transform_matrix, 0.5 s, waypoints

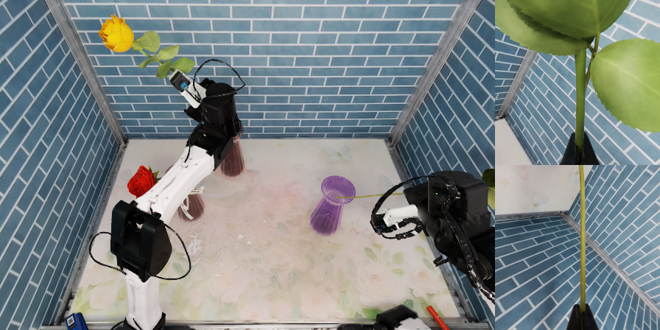R 228 -326 379, 82 -30 -49, 57 50 65, 2. L 521 204 448, 80 60 7, 47 -69 55, 2. Camera -119 58 893, 64 -1 -77, -1 -100 0
right matrix: -0.052 0.570 0.820 0.228 0.815 0.499 -0.296 -0.326 -0.577 0.653 -0.490 0.379; gripper: 0.002
left matrix: -0.383 0.466 0.798 0.521 0.408 -0.689 0.598 0.204 0.829 0.555 0.074 0.448; gripper: 0.002

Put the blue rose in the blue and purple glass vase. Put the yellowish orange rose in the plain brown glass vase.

right matrix: -0.205 0.683 0.701 0.304 0.633 0.639 -0.437 -0.266 -0.746 0.354 -0.563 0.321; gripper: 0.000
left matrix: -0.353 0.493 0.795 0.543 0.344 -0.722 0.600 0.171 0.870 0.485 0.085 0.328; gripper: 0.000
